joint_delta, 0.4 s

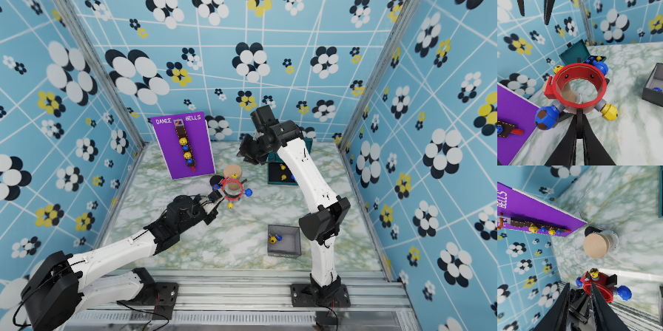R joints 29 116 137 -76 -19 51, 393 -26 306, 31 54 -78, -18 -77 -61, 29. L joints -41 66 31 16 0 21, 283 56 190, 71 -62 -34, -71 -62 -34, 8. Camera -110 -53 880, 63 1 -78, 1 -100 0

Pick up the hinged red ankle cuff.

R492485469473518487499 L582513498504748476492
